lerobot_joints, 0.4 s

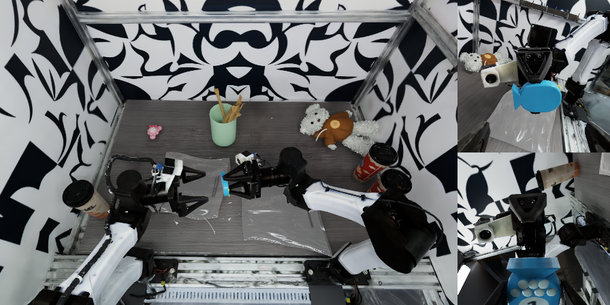R joints 38 89 41 45 -62 104, 203 44 233, -18 98 -2, -28 -6 -96, 47. L joints -8 50 18 32 72 -16, 190 116 240, 17 -99 0, -95 -17 27, 88. Camera -87 41 854, 54 0 -84, 1 -100 0
{"right_j1.pos": 37.8, "right_j2.pos": 88.5, "right_j3.pos": 41.0, "right_j4.pos": 44.9, "right_j5.pos": -62.4, "right_j6.pos": 103.9, "right_grip.pos": 53, "left_j1.pos": -8.0, "left_j2.pos": 49.6, "left_j3.pos": 18.5, "left_j4.pos": 32.3, "left_j5.pos": 71.9, "left_j6.pos": -15.5, "left_grip.pos": 99}

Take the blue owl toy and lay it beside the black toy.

{"right_j1.pos": 37.9, "right_j2.pos": 88.1, "right_j3.pos": 41.0, "right_j4.pos": 44.3, "right_j5.pos": -62.0, "right_j6.pos": 103.8, "right_grip.pos": 42, "left_j1.pos": -8.0, "left_j2.pos": 49.7, "left_j3.pos": 18.5, "left_j4.pos": 32.3, "left_j5.pos": 71.9, "left_j6.pos": -15.5, "left_grip.pos": 100}
